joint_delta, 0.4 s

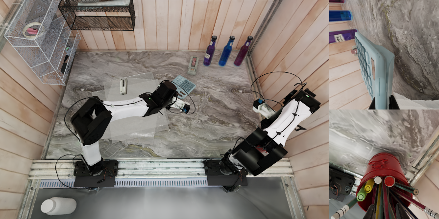R joints -49 73 68 -84 -1 -77, 129 -454 167, 1 1 -100, 45 -89 0, 23. L joints -52 107 67 1 -13 81, 346 -71 116, 65 -46 -60, -48 36 -80, 14. Camera -165 -12 924, 46 -1 -89, -1 -100 0

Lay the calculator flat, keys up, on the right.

R500500500500500500499 L459576576513567546486
